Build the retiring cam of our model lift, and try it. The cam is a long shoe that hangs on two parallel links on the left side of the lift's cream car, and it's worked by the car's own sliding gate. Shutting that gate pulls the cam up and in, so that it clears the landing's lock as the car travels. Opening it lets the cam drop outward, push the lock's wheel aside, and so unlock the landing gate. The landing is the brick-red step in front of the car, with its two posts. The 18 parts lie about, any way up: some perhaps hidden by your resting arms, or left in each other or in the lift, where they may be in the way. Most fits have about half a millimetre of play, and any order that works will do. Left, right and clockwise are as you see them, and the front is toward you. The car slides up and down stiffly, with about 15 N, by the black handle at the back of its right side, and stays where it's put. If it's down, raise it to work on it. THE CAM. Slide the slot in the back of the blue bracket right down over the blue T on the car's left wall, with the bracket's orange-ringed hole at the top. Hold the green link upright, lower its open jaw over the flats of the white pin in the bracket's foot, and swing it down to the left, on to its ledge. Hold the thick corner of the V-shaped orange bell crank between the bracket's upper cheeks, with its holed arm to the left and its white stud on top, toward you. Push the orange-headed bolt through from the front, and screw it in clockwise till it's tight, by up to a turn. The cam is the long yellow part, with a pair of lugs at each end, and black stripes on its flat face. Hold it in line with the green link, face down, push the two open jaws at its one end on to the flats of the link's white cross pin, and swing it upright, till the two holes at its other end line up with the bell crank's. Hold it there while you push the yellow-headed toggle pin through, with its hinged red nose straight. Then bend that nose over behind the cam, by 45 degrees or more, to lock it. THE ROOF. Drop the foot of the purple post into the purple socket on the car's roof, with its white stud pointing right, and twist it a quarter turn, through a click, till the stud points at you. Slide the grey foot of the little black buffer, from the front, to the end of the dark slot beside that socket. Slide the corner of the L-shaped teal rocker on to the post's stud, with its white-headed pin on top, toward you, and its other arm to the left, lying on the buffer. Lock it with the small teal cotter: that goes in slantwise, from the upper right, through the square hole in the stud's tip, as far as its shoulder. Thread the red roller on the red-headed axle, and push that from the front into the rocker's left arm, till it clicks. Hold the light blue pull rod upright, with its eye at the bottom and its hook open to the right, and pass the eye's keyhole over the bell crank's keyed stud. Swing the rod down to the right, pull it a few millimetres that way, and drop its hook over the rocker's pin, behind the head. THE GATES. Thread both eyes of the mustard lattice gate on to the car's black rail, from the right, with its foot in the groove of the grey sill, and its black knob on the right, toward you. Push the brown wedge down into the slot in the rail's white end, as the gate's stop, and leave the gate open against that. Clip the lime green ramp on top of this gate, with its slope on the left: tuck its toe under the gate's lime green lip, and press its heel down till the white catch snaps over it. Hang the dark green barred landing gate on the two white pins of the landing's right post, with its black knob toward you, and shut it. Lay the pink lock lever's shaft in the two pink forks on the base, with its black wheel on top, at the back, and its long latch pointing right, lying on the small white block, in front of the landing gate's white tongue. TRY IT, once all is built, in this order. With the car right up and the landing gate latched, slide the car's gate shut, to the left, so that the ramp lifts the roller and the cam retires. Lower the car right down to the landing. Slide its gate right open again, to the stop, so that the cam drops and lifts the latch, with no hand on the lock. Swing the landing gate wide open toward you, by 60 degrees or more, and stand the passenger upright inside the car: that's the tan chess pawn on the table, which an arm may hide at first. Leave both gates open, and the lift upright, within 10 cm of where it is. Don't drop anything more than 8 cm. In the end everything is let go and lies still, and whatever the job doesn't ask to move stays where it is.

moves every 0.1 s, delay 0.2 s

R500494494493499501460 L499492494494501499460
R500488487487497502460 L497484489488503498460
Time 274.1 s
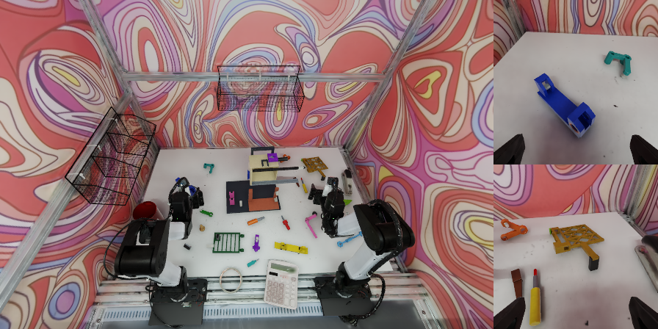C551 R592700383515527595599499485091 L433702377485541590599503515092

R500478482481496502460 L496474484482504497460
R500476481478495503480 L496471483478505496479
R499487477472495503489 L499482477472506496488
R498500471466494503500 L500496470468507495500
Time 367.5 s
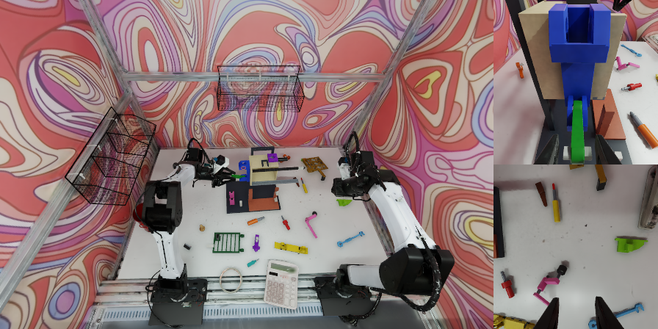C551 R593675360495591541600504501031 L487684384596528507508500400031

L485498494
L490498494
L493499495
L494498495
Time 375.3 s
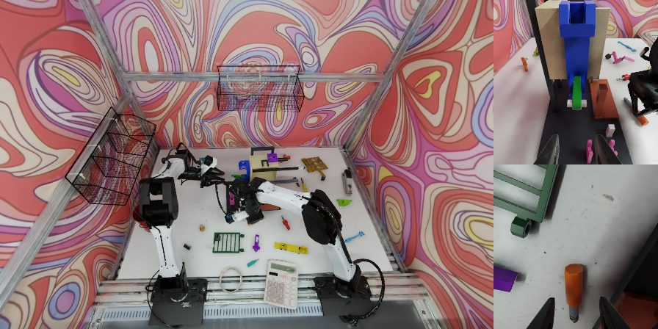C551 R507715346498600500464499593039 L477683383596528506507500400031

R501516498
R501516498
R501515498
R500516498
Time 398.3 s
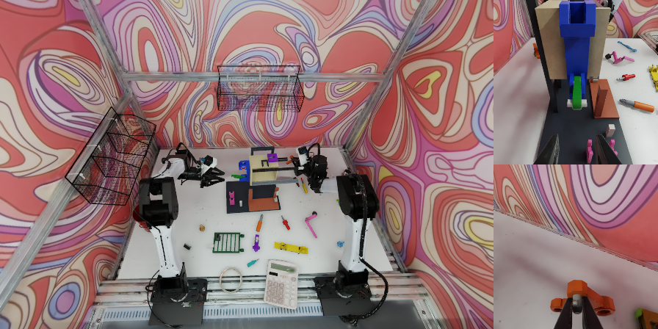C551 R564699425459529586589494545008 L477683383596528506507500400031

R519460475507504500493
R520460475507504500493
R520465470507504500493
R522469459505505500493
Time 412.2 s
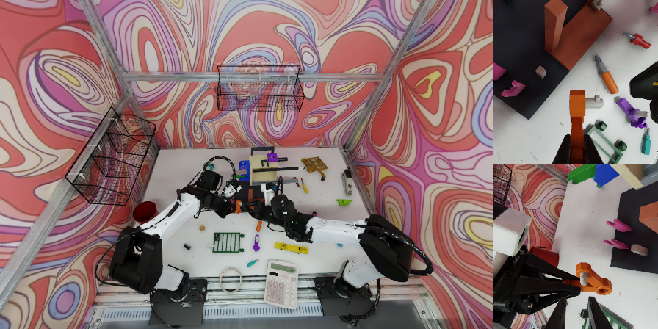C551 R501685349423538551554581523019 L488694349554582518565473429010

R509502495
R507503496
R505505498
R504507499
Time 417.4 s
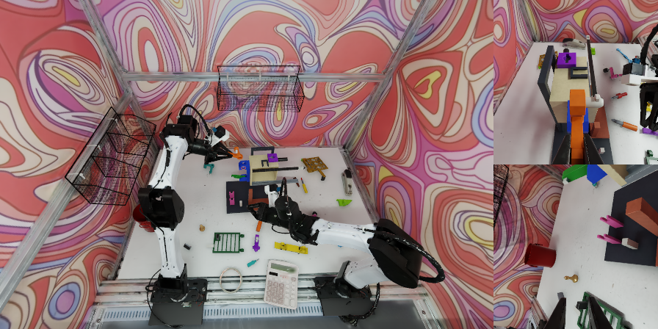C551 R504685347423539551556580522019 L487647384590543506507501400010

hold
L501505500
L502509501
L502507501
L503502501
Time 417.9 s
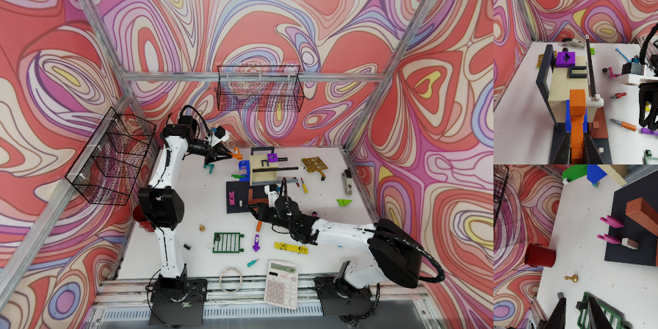C551 R504685347423539551556580522019 L487650383590543505506497400010

L504499501504499500491
L504500499
L504496499504499500491
L504491498505499500491
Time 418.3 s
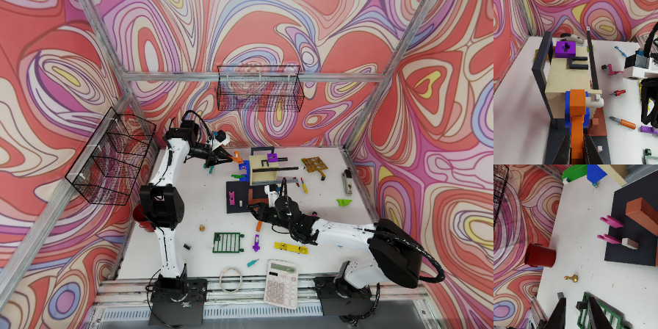C551 R504685347423539551556580522019 L487656384590543504507494400010

L504489498506499501491
L503488498506499501490
L503488498506500501491
L503488498505500501490
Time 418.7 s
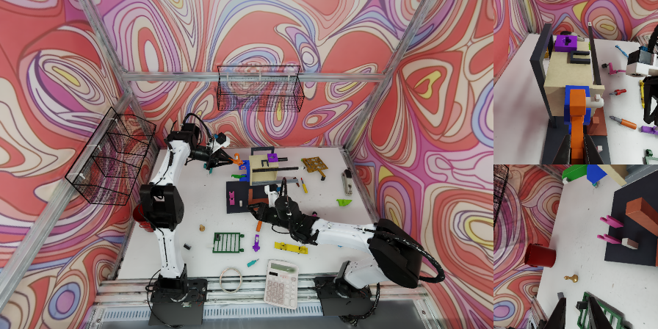C551 R504685347423539551556580522019 L487657384590543504507494400010

L503488498505500501491
L503487498505500501491
L503487498505500501491
L503488498505500501491
L502489498504499501491
L500493499503499501491
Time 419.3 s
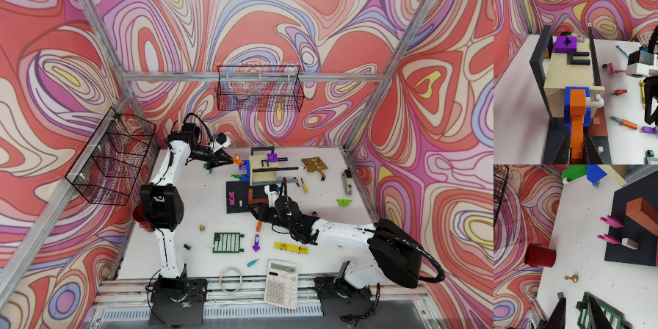C551 R504685347423539551556580522019 L488656384590543505507497400010

hold
L499505501
L499508502
L499507501
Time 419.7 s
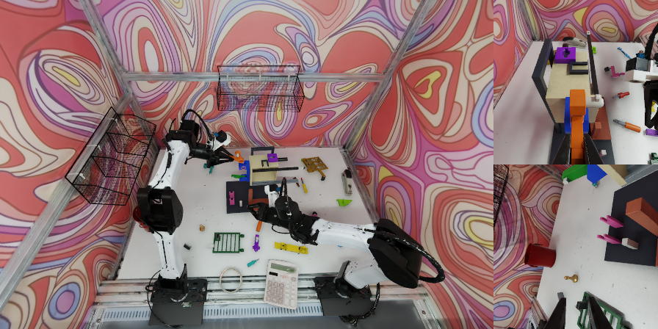C551 R504685347423539551556580522019 L488653384590542507507501400010

L499506501
L500505501
L500504501
L500503501
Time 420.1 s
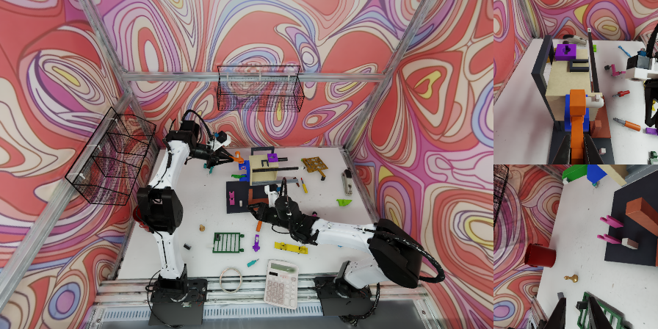C551 R504685347423539551556580522019 L488653384590543507508500400010

L500503501
L500502501
L501504501
L502506502
L502508502
L503507502
L503507501500501500491
L504506501
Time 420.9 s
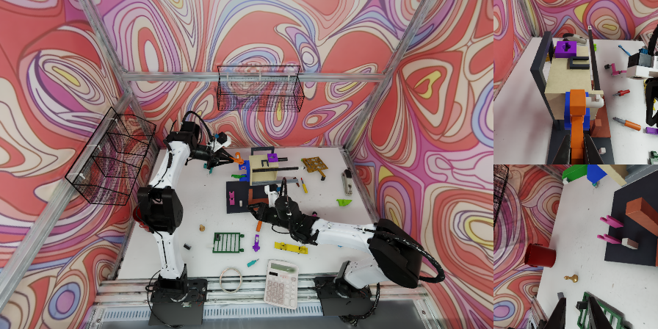C551 R504685347423539551556580522019 L488656384590543507508499400010

L503505501
L502504501
L502502501
L501502501
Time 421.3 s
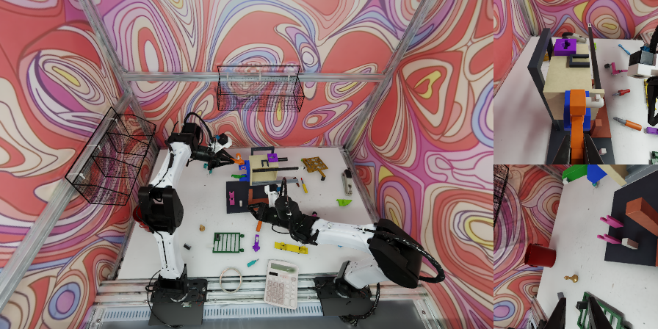C551 R504685347423539551556580522019 L489657384590543506507499400010

L501502501
L501502501
L501502500
L501502500
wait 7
L501502500
L502505500
L503506500
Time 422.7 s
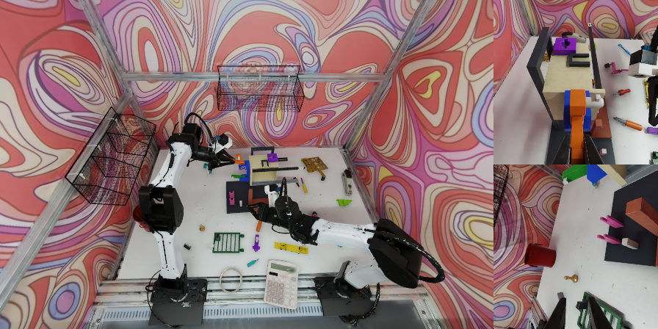C551 R504685347423539551556580522019 L489657384590543506507499400010

L503505500
L504504501
L503502500
hold
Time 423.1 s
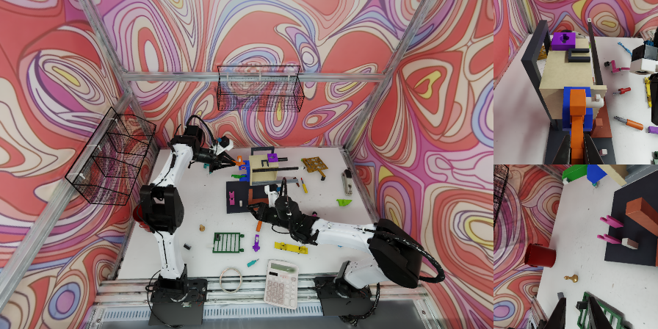C551 R504685347423539551556580522019 L490661384590543505506498400010

L499498499
L499498499
L499498499
L499498498
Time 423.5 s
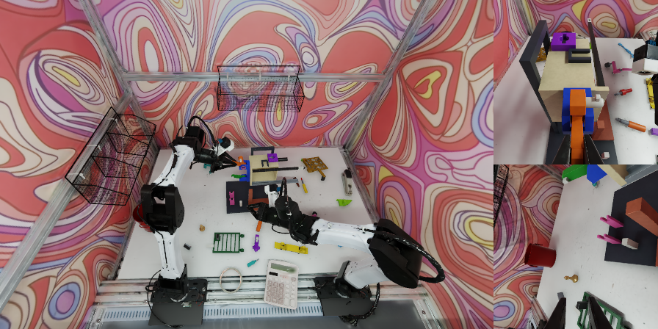C551 R504685347423539551556580522019 L491661384590542505506499400010

L498498498
L499498499
L499498499
L498498499
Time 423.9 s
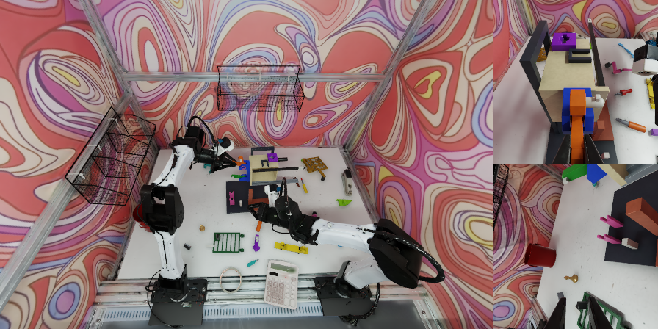C551 R504685347423539551556580522019 L491661384591542505506499400010

L499498499
L499498499
L499498499
L499498499
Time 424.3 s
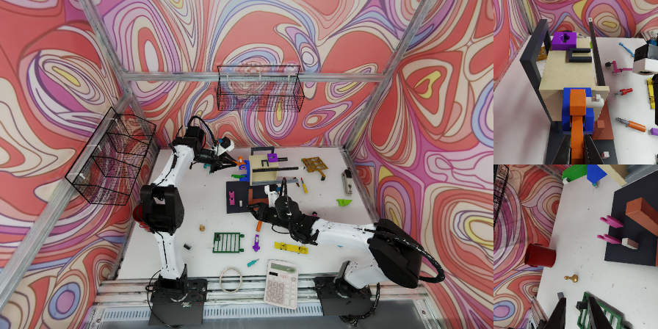C551 R504685347423539551556580522019 L491661384590543506507499400010

L499498499
L499498500
L499497500
L500497500
L500497499
L500497499
L500497500
L501497499
L501497500
L501497500
L500497500
L500497500
L500497500
L501497500
L501497500
L501497500
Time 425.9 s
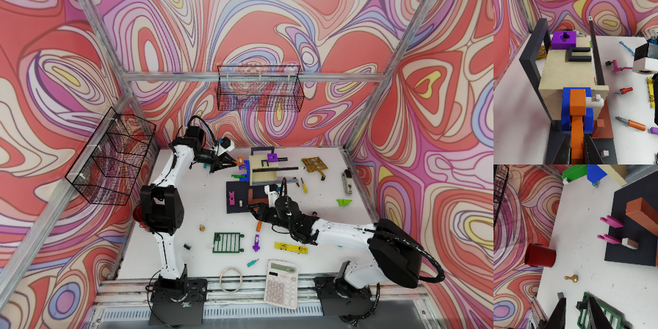C551 R504685347423539551556580522019 L491661384590544506507499400010

L500497501
L500497501
L499497501
hold
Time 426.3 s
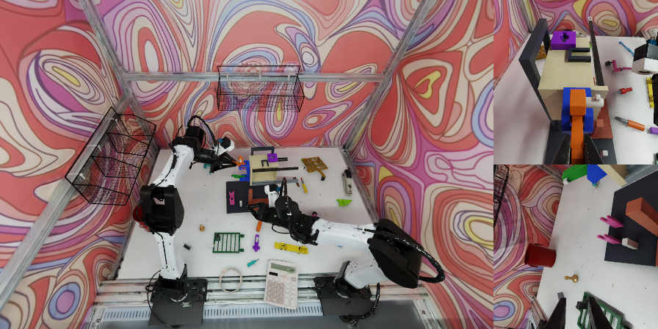C551 R504685347423539551556580522019 L491661384590544506507499400010

hold
hold
hold
R502506498497503494521
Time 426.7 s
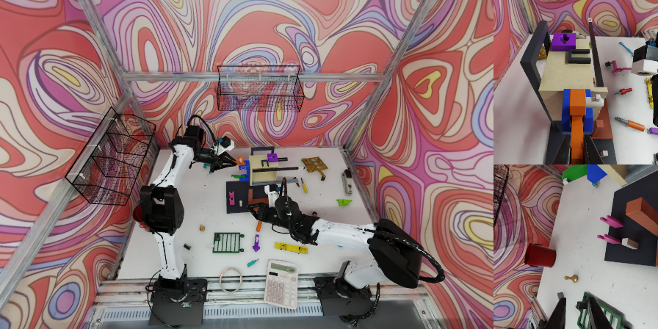C551 R504685347423539551556580522019 L491660384590544506507499400010

R504512495495506488521
R507518494493510482511
R508517493493512479500
R511519494493514476500
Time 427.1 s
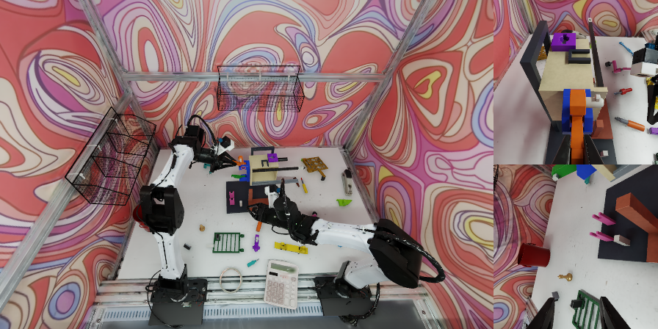C551 R504688346428547552563576518039 L491660384590544506507499400010

R515524494492516474500
R518529494491516472500
R520535493490517471500
R523536492490517470500
